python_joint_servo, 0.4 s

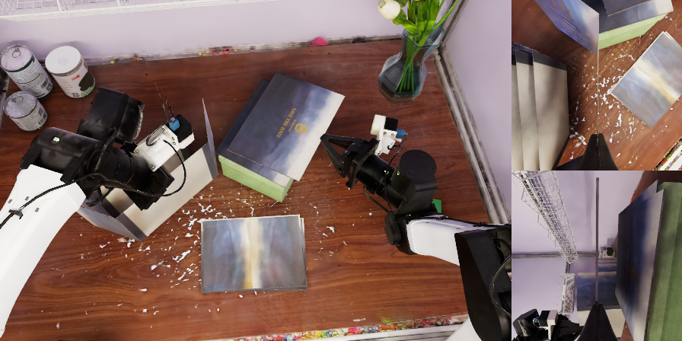R joints 10 102 37 61 -37 87, 415 -127 164, 67 74 -6, -3 -6 -100, 1. L joints -18 87 82 -65 9 26, 313 172 198, 26 -27 -93, -72 -69 0, 1. Camera 9 -6 874, 43 2 -90, 1 -100 -2
right.servo_j([0.177, 1.785, 0.641, 1.070, -0.648, 1.520])
right.gripper.move(0.001)
left.servo_j([-0.310, 1.518, 1.429, -1.136, 0.159, 0.455])
left.gripper.move(0.001)

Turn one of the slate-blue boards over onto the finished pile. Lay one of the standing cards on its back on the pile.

right.servo_j([0.165, 1.765, 0.641, 1.038, -0.668, 1.513])
right.gripper.move(0.000)
left.servo_j([-0.359, 1.497, 1.392, -1.136, 0.116, 0.385])
left.gripper.move(0.000)
